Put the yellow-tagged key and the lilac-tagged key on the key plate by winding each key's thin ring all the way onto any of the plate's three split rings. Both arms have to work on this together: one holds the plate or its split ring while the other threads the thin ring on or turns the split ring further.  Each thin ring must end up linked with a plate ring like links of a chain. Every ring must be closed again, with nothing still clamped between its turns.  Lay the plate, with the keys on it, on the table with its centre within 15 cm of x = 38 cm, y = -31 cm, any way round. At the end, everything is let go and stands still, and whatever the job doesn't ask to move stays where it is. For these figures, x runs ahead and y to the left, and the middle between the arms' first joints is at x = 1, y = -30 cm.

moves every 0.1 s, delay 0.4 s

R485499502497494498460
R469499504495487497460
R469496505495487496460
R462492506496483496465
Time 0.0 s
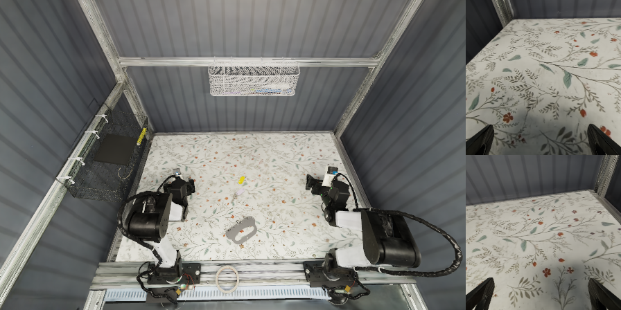C552 R600701371504534594599511492095 L431715376473544586596512524095

R459493505495481495475
R463494504496483496492
R460495503495482495500
R458495503495481495500
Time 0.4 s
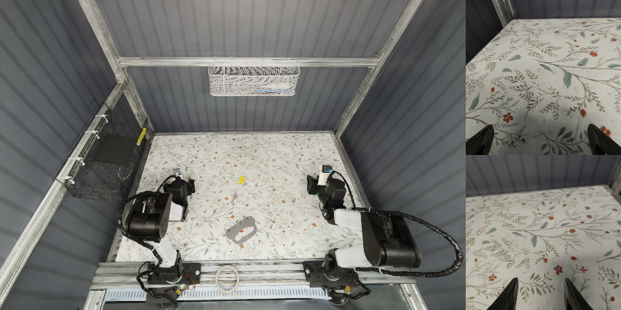C552 R593702373495540592600509502029 L431715376473544586596512524095

R463494503496482496500
R461495503495481496500
R458501502494480495500
R461503501494482495500
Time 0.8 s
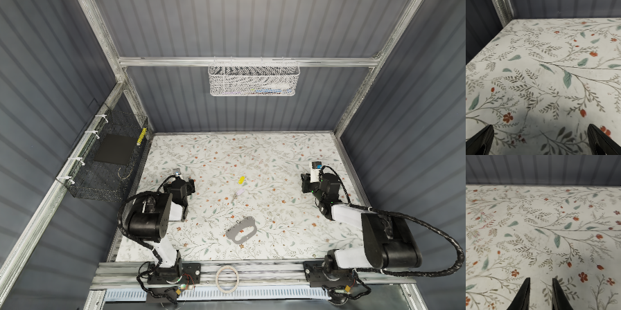C552 R581701375481545587598505519022 L431715376473544586596512524095

R459503501494481496500
R458502501493480496500
R462501501495482496500
R459501500495480496500
